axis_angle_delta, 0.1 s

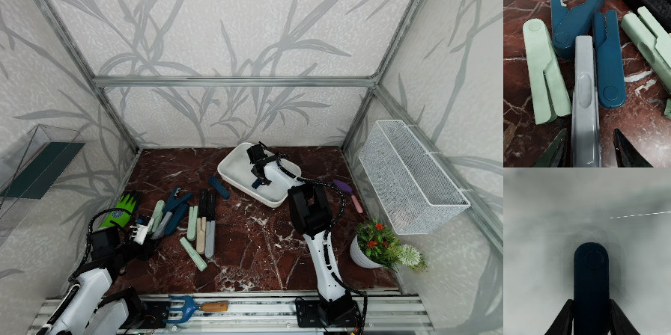R 533 -126 39, 52 -11 -85, -60 -75 -27, 30. L 231 309 37, 64 -24 -73, -31 -95 3, 44. Camera -47 -60 795, 64 0 -77, -1 -100 0

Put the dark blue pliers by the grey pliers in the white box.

right position: 1.4 0.2 0.8; rotation: 0.50 -0.77 0.40 3.8; gripper: 2.4
left position: 0.4 0.2 -0.4; rotation: 0.33 -0.94 -0.03 1.6; gripper: 4.3
